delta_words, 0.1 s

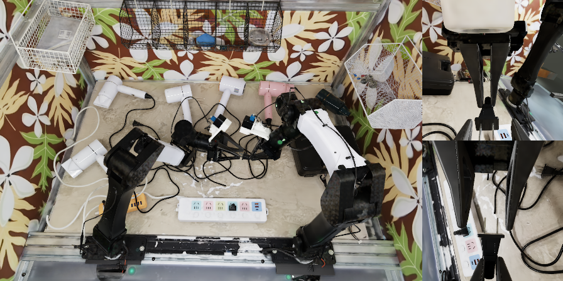R 134 723 375, -60 79 -14, 33 40 85, 13. L 83 724 389, 92 -7 -38, -37 -39 -84, 41. Camera 898, 0 86 52, 100 1 0

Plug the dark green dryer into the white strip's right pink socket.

R right 0 close 13 L right 9 down 10 near 2 tipnear 2 tipleft 1 open 1
